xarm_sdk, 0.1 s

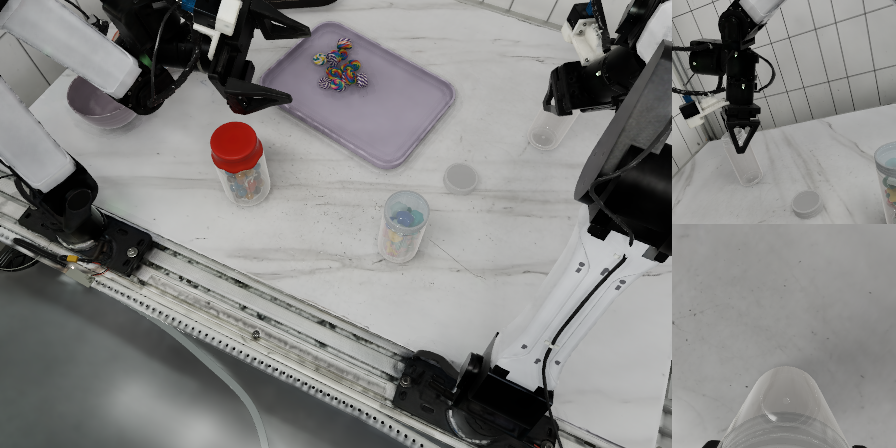R 476 -279 95, 34 24 -91, 57 -82 0, 55. L 263 76 216, 16 -98 8, -94 -18 -28, 88. Camera -134 -173 681, 41 19 -89, 42 -91 0
right.set_servo_cartesian([476.0, -278.6, 95.4, -179.8, -24.3, 34.4])
right.set_gripper_position(503)
left.set_servo_cartesian([263.0, 75.6, 215.6, -74.8, -73.2, 174.9])
left.set_gripper_position(802)

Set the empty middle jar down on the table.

right.set_servo_cartesian([475.7, -278.0, 95.1, -179.4, -23.8, 34.3])
right.set_gripper_position(735)
left.set_servo_cartesian([263.0, 75.6, 215.7, -74.8, -73.1, 174.9])
left.set_gripper_position(805)
